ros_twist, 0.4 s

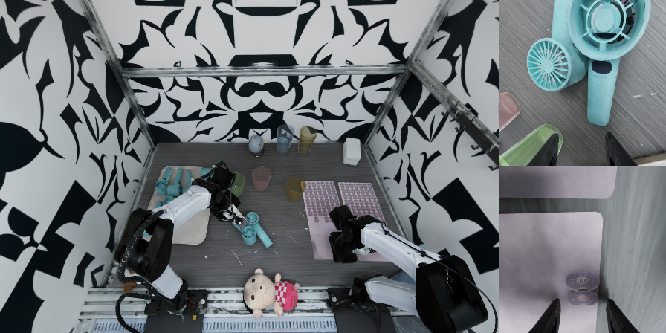R 147 -263 19, 0 0 -100, -100 -1 0, 41. L 298 126 79, 17 -32 -93, -64 69 -35, 44. Camera -119 66 887, 62 -1 -78, -1 -100 0

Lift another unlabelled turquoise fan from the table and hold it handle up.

right_twist: {linear: {x: 0.000, y: 0.000, z: 0.000}, angular: {x: 0.00, y: 0.00, z: 0.00}}
right_gripper: {position: 0.041}
left_twist: {linear: {x: 0.001, y: 0.000, z: 0.002}, angular: {x: 0.00, y: -0.02, z: 0.01}}
left_gripper: {position: 0.044}
